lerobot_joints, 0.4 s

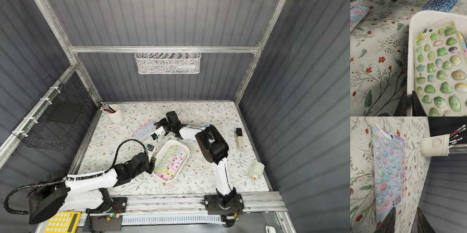R joints 34 122 78 12 -23 -96, 441 67 90, 44 76 -49, 36 35 87, 30. L joints -55 70 23 4 -14 -19, 217 69 66, 61 -45 -65, -52 -85 10, 6. Camera -126 -47 876, 64 -1 -77, -2 -100 0
{"right_j1.pos": 33.8, "right_j2.pos": 122.2, "right_j3.pos": 78.1, "right_j4.pos": 12.4, "right_j5.pos": -22.7, "right_j6.pos": -95.8, "right_grip.pos": 32, "left_j1.pos": -54.8, "left_j2.pos": 69.6, "left_j3.pos": 23.5, "left_j4.pos": 4.5, "left_j5.pos": -14.0, "left_j6.pos": -19.2, "left_grip.pos": 7}

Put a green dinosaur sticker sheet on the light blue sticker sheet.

{"right_j1.pos": 30.6, "right_j2.pos": 107.2, "right_j3.pos": 71.1, "right_j4.pos": -8.2, "right_j5.pos": -23.0, "right_j6.pos": -99.4, "right_grip.pos": 38, "left_j1.pos": -54.8, "left_j2.pos": 69.6, "left_j3.pos": 23.5, "left_j4.pos": 4.4, "left_j5.pos": -14.0, "left_j6.pos": -19.2, "left_grip.pos": 0}
